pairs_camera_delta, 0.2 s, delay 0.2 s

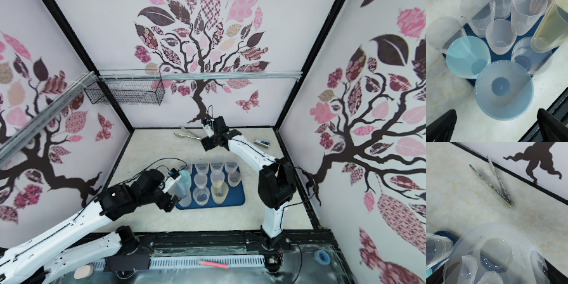R -22 -8 800, -40 4 92, 81 -45 37, 82. L -180 221 628, 39 21 90, 73 52 -44, 89. Camera 800, 0 -64 -77

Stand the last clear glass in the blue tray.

R: position x=+53 y=+18 z=-64 rotation rx=+0.1 ry=-2.2 rz=-1.7 grip=-23 | L: position x=-24 y=-15 z=-14 rotation rx=-0.2 ry=-0.9 rz=+0.1 grip=+1
